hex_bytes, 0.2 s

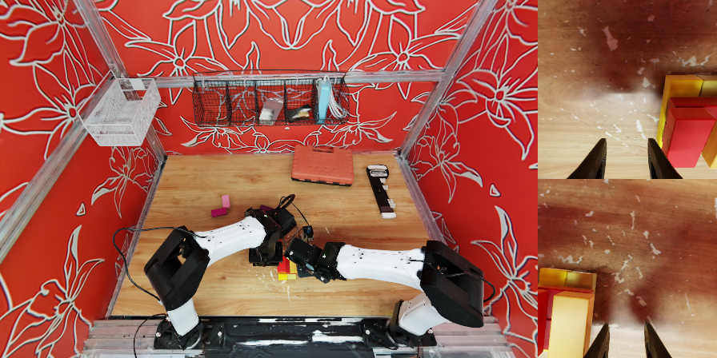R 113 823 307, -6 91 41, 99 0 13, 33. L -26 815 305, 0 100 -2, 100 0 2, 35. Camera 869, -2 78 63, 100 2 0

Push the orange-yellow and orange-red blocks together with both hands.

8018018018077F67FAA7D800800800800800800A15
